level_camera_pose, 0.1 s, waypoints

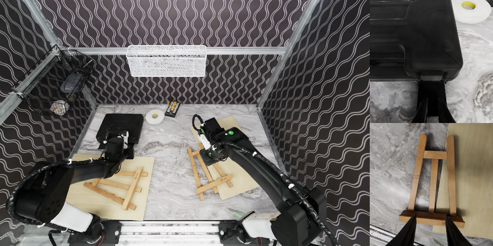R 105 639 316, -11 97 23, 91 0 42, 39. L -305 759 442, 1 63 77, 100 1 -2, 16. Camera 800, 0 78 63, 100 0 0
R526660329489597523591500542039 L424690361501563577600501498016

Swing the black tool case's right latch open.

R526660329489597523591500542040 L423690360501564577600501498016
